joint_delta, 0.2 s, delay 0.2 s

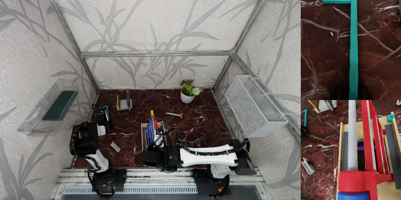R joints 86 90 72 -48 41 79, 132 41 187, 68 26 -68, 8 -96 -28, 8. L joints 13 100 34 20 -3 -3, 377 402 14, 67 20 -71, 30 -96 0, 27. Camera -119 46 888, 64 1 -77, 0 -100 -1

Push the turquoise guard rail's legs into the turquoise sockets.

R500500500500500500492 L501510510505509499499
